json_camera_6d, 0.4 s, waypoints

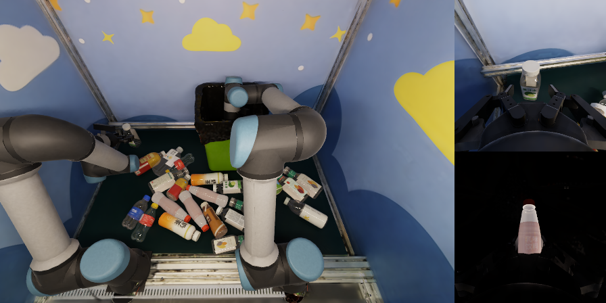R 15 -61 1004, -5 87 48, 70 38 -61, 49. L -550 -84 1056, 14 -25 96, 98 14 -11, 80. Camera 880, 1 -64 -77
{"right": {"position": [0.015, -0.061, 1.004], "rotation": [0.713, -0.310, 0.630, 0.700, 0.375, -0.608], "gripper": 0.049}, "left": {"position": [-0.550, -0.084, 1.056], "rotation": [0.104, -0.958, -0.267, 0.984, 0.138, -0.112], "gripper": 0.080}}

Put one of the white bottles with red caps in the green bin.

{"right": {"position": [0.015, -0.067, 0.998], "rotation": [0.713, -0.309, 0.630, 0.700, 0.374, -0.608], "gripper": 0.071}, "left": {"position": [-0.550, -0.084, 1.056], "rotation": [0.104, -0.958, -0.266, 0.984, 0.138, -0.112], "gripper": 0.080}}
